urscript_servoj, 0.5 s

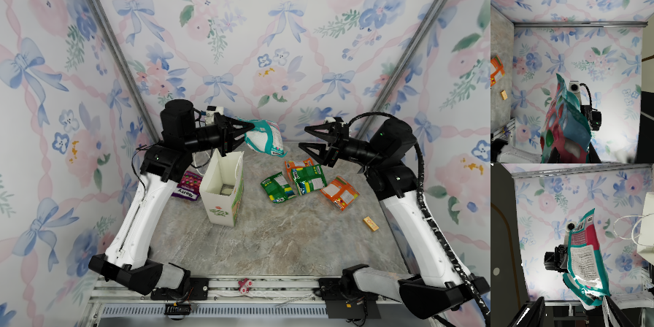R joints 15 71 87 -12 -56 97, 280 -89 498, 33 94 4, -5 6 -100, 55. L joints -20 81 106 -31 46 -86, 305 64 506, 39 -92 -9, 5 -8 100, 21. Camera -116 78 887, 62 -1 -78, 0 -100 1
servoj([0.2616, 1.2462, 1.5213, -0.2045, -0.9775, 1.6878]) # right
rq_move(104) # right
servoj([-0.3568, 1.4192, 1.8425, -0.5473, 0.8083, -1.4973]) # left
rq_move(197) # left

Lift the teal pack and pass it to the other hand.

servoj([0.2632, 1.2535, 1.5171, -0.1975, -0.9719, 1.6880]) # right
rq_move(102) # right
servoj([-0.3552, 1.4216, 1.8322, -0.5218, 0.8147, -1.4973]) # left
rq_move(205) # left
